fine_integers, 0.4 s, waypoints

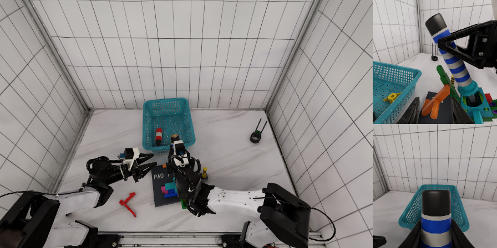R 290 -23 257, 98 21 -1, 21 -98 -2, 34. L 267 76 199, 42 -91 -1, -91 -42 2, 38. Camera -123 -60 886, 65 0 -76, 0 -100 0
29009,-2271,25691,-21141,-2069,-20857,3387,26707,7609,19934,15389,-9658,15003,3821

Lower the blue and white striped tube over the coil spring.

29017,-2053,25321,-21250,-2180,-20791,2252,26708,7608,19914,15393,-9659,14996,3752
